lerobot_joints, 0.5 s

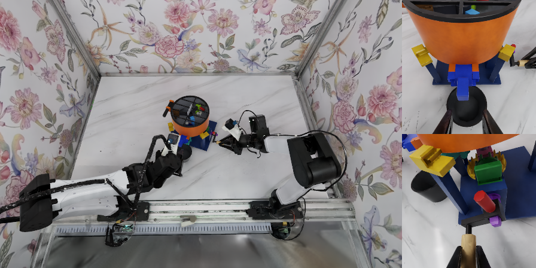R joints 14 92 33 7 -51 -28, 277 -99 63, 18 84 -50, 90 -35 -26, 14. L joints -67 57 28 -10 -39 -27, 205 88 143, 81 -31 -50, -36 -93 0, 31. Camera -159 4 903, 50 -1 -87, -1 -100 0
{"right_j1.pos": 13.8, "right_j2.pos": 92.2, "right_j3.pos": 33.4, "right_j4.pos": 6.6, "right_j5.pos": -50.6, "right_j6.pos": -28.2, "right_grip.pos": 15, "left_j1.pos": -67.5, "left_j2.pos": 57.3, "left_j3.pos": 27.9, "left_j4.pos": -9.9, "left_j5.pos": -38.5, "left_j6.pos": -27.0, "left_grip.pos": 33}

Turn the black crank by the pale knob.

{"right_j1.pos": 13.3, "right_j2.pos": 89.8, "right_j3.pos": 36.4, "right_j4.pos": 0.4, "right_j5.pos": -51.9, "right_j6.pos": -29.5, "right_grip.pos": 0, "left_j1.pos": -67.5, "left_j2.pos": 57.3, "left_j3.pos": 27.9, "left_j4.pos": -9.9, "left_j5.pos": -38.5, "left_j6.pos": -27.0, "left_grip.pos": 32}
